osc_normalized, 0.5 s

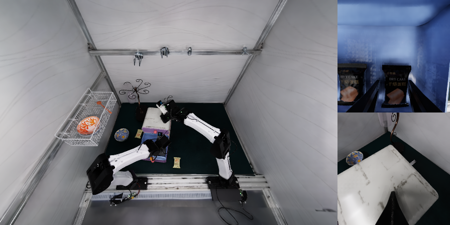R 403 107 240, 51 52 -68, 71 -70 0, 0. L 203 128 97, 39 -5 -92, -14 -99 -1, 53. Camera -111 63 903, 64 -1 -77, -1 -100 0

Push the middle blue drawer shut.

[0.000, 0.000, 0.000, 0.000, 0.000, 0.000, 1.00, -0.110, 0.161, 0.426, -0.142, -0.447, 0.105, 0.00]
